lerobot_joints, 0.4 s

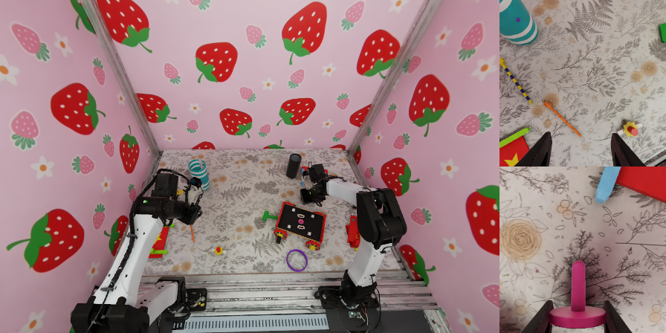R joints 11 108 67 -29 1 1, 402 -234 29, 35 5 -94, 15 -99 0, 46. L joints -3 62 60 -59 13 24, 253 256 190, 45 -26 -86, -49 -87 0, 53. Camera -132 66 863, 67 -2 -74, -2 -100 1
{"right_j1.pos": 11.1, "right_j2.pos": 107.6, "right_j3.pos": 67.3, "right_j4.pos": -29.3, "right_j5.pos": 1.2, "right_j6.pos": 1.0, "right_grip.pos": 47, "left_j1.pos": -2.8, "left_j2.pos": 62.3, "left_j3.pos": 60.1, "left_j4.pos": -59.1, "left_j5.pos": 13.4, "left_j6.pos": 23.7, "left_grip.pos": 55}

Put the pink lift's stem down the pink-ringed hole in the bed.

{"right_j1.pos": 11.0, "right_j2.pos": 105.1, "right_j3.pos": 70.6, "right_j4.pos": -35.3, "right_j5.pos": 1.3, "right_j6.pos": 0.9, "right_grip.pos": 0, "left_j1.pos": -2.8, "left_j2.pos": 62.3, "left_j3.pos": 60.1, "left_j4.pos": -59.1, "left_j5.pos": 13.4, "left_j6.pos": 23.7, "left_grip.pos": 55}
